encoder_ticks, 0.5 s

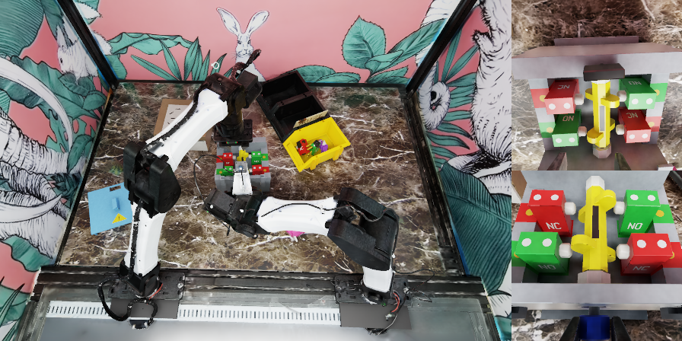R joints 69 111 70 -21 43 53, 265 51 74, 76 5 -65, 7 -100 0, 21. L joints -32 124 122 -84 0 -35, 365 72 150, 5 -4 -100, 3 -100 4, 35. Camera -97 6 875, 47 1 -88, 2 -100 0
2833,3312,2841,1807,2540,2652,21,1684,3464,3441,1096,2044,1650,35

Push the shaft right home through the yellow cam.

2832,3312,2841,1807,2540,2652,35,1795,3314,3259,1219,2032,1919,40
